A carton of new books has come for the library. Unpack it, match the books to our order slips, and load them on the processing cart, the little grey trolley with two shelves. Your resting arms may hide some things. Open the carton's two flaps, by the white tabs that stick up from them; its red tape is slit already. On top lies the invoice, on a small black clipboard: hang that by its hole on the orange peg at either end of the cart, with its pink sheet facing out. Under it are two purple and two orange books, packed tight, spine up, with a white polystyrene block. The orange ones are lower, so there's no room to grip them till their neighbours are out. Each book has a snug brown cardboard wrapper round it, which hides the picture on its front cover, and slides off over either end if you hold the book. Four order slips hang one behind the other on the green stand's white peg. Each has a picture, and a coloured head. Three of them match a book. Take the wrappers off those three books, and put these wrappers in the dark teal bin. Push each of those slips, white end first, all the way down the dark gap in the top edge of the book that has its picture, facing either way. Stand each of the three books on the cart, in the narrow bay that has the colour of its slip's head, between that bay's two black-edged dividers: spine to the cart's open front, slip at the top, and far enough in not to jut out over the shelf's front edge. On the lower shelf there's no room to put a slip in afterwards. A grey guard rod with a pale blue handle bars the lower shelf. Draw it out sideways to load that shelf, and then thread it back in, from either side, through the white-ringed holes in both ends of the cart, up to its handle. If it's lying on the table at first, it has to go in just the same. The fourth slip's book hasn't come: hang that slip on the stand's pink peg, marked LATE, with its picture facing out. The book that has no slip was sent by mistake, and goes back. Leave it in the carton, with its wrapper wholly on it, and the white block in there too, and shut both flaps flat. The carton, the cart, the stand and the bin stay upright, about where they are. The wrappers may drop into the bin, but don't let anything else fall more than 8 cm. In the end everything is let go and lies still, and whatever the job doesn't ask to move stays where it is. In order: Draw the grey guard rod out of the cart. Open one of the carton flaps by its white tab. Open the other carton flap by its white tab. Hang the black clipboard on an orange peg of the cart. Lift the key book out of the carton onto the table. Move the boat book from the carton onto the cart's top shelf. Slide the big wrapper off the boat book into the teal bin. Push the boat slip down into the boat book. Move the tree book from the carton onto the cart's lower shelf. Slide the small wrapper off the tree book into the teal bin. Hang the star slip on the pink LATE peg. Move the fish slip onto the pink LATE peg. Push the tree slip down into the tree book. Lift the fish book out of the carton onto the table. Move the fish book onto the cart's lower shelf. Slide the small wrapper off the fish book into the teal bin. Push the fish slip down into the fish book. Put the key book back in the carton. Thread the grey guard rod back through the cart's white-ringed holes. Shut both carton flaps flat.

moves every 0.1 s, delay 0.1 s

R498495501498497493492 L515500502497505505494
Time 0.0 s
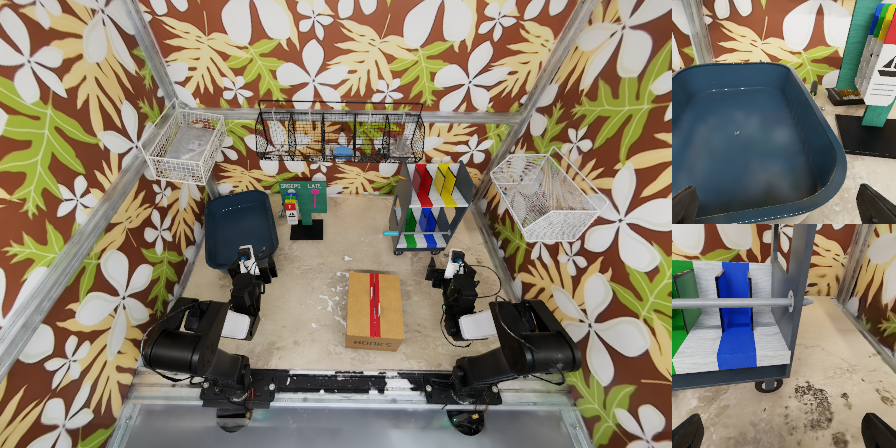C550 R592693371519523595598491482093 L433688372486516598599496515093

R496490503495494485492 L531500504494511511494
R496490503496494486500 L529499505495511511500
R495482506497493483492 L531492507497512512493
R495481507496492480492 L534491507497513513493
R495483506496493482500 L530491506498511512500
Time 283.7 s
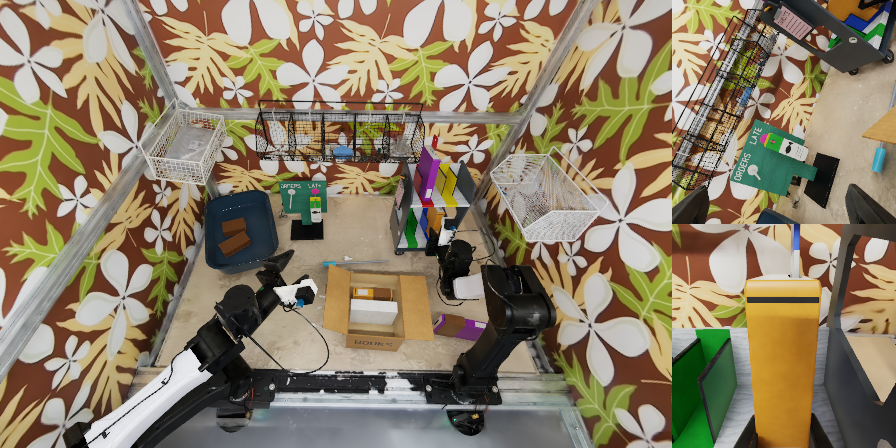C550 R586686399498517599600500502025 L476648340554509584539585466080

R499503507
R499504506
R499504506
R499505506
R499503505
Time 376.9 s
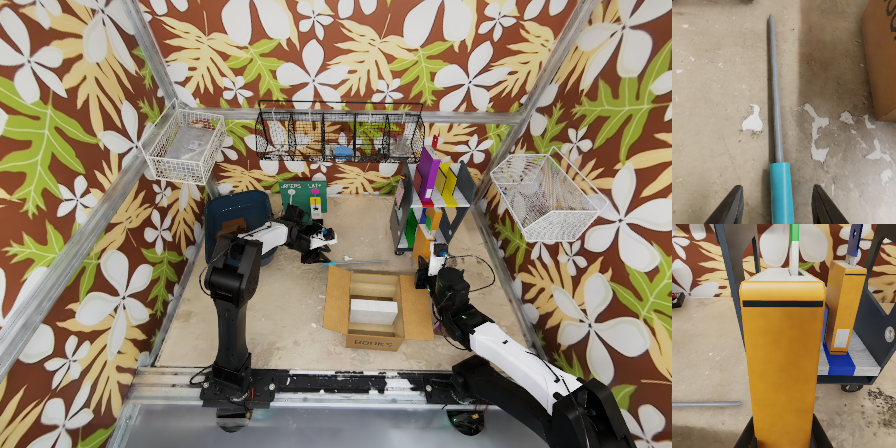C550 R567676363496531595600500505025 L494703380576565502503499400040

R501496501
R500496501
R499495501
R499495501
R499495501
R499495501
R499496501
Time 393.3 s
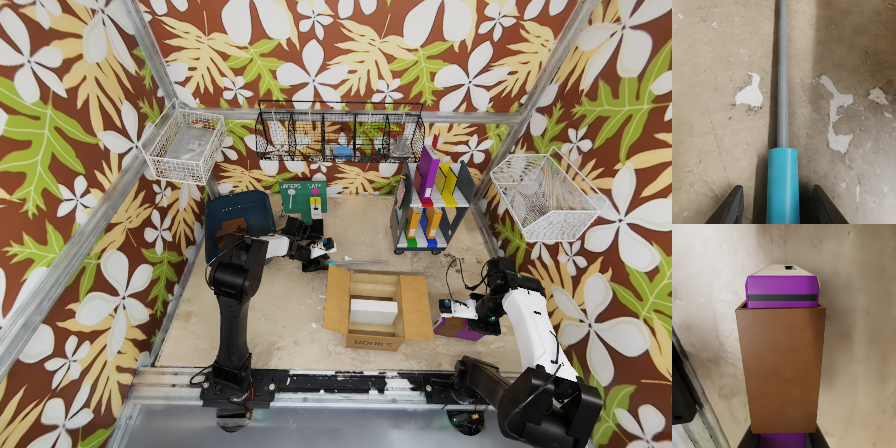C550 R596696318497600501519499598022 L493715381575566508509501400040

R500491498499500500490
R499482496
R499474496
R499468498
R497455501507500499490
R493446501514500499490
R488437502520499499490
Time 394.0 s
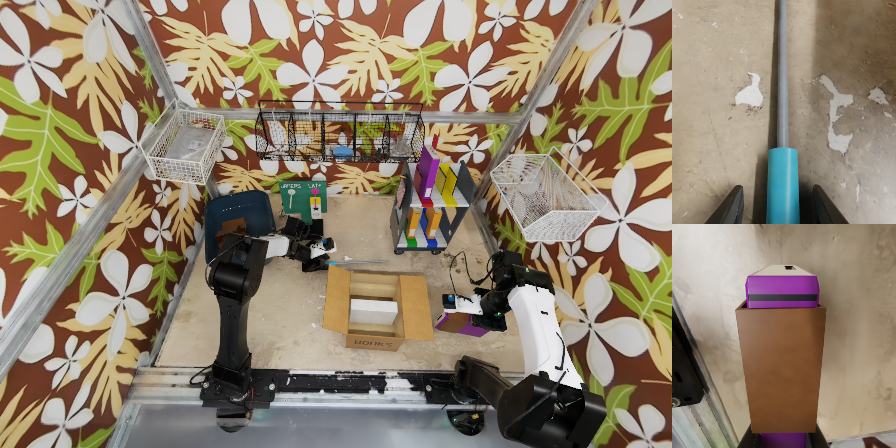C550 R596687319498600505519495598022 L493715381575566508509501400040

R484434502522499501490
R479436503521498504490
R476437505521499507490
R469438507520499510490
R464437509521499513490
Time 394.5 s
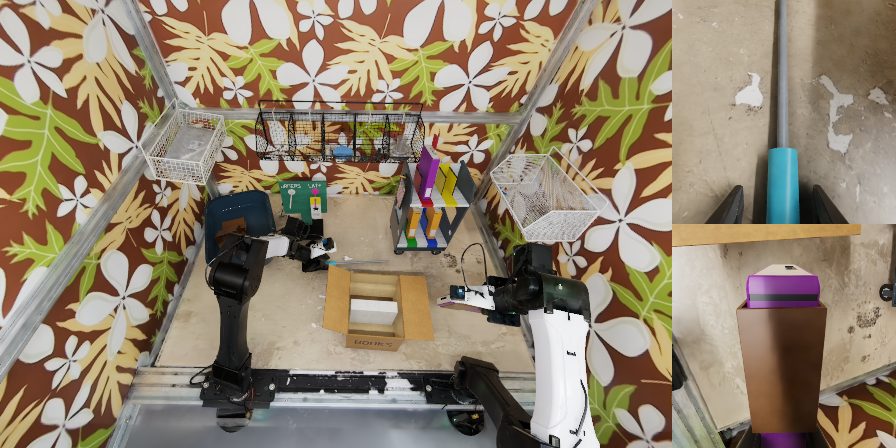C550 R592664321499595532516469594022 L493715381575566508509501400040

R456442509518499516490
R451446509515500518490
R450460508508501518490
R454471509502504516490
R459480511498506514490
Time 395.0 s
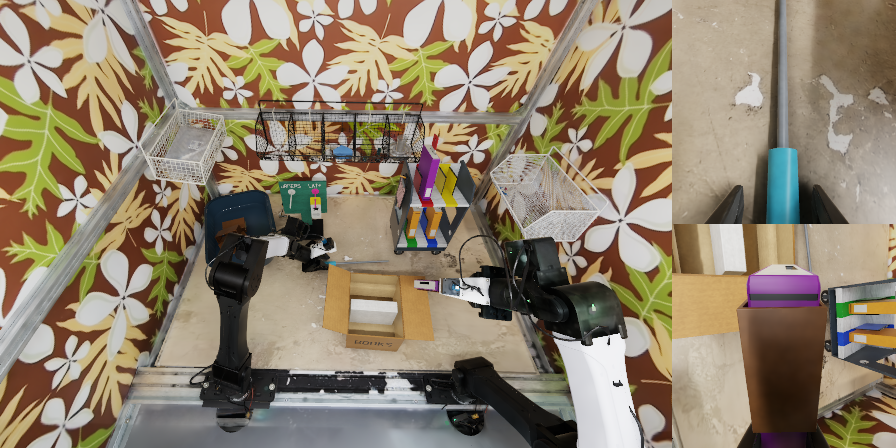C550 R572643321478585548511454588022 L493715381575566508509501400040

R460488510495507511490
R459493508494506508490
R457496506494505507490
R459502506493505504490
R460507505492505502490
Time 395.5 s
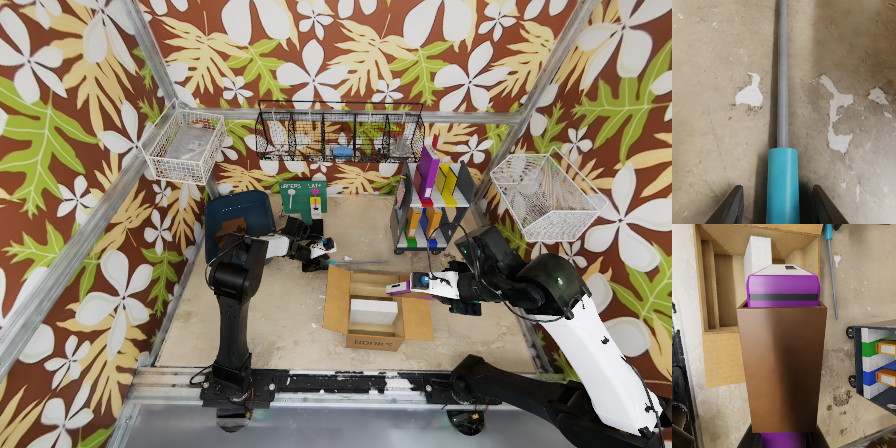C550 R555645320471590533509469594022 L493715381575566508509501400040

R463508506492505501490
R465511504492504499490
R467512503493503498490
R469512502494502497490
R477506503497503499490
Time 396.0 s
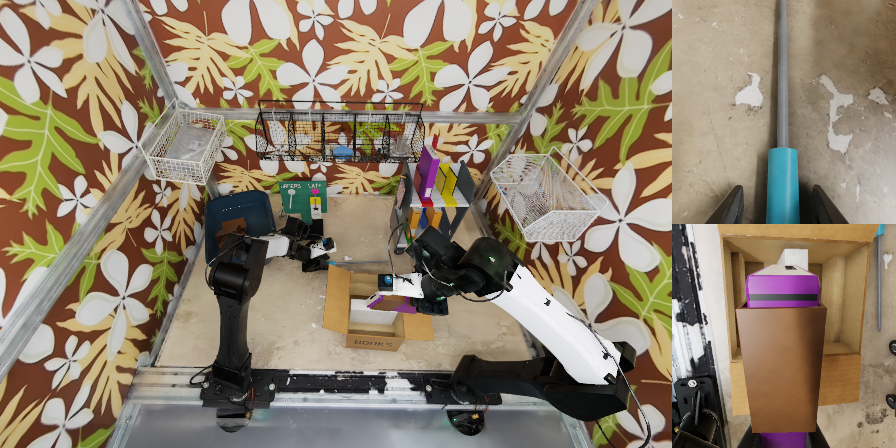C550 R543654318480597516507485599022 L493715381575566508509501400040

R480504503499503500490
R483502503500503500490
R482503503499502500490
R483504504499502499490
R485503504500501500490
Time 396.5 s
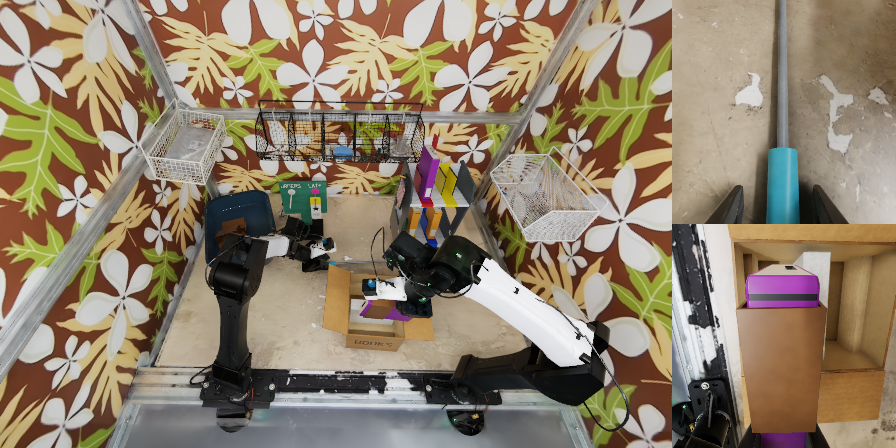C550 R539659317486599509507492599022 L493715381575566508509501400040

R486501503501501501490
R486500503501501501490
R486501503500501500490
R485502503
R487499504
